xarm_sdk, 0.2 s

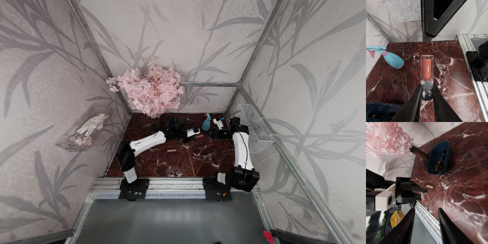R 265 -226 289, 34 77 -54, 26 -63 -73, 46. L 269 -139 235, 13 -83 -55, -99 -8 -12, 21. Camera -131 -36 899, 64 -2 -77, -1 -100 2
right.set_servo_cartesian([264.8, -226.5, 288.7, -126.5, -24.7, -6.8])
right.set_gripper_position(419)
left.set_servo_cartesian([269.0, -139.2, 235.2, -167.5, -55.9, -95.7])
left.set_gripper_position(194)

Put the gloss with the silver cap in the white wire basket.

right.set_servo_cartesian([267.7, -210.6, 283.6, -121.5, -21.5, -8.2])
right.set_gripper_position(418)
left.set_servo_cartesian([272.8, -144.1, 249.2, -164.2, -58.3, -98.9])
left.set_gripper_position(129)
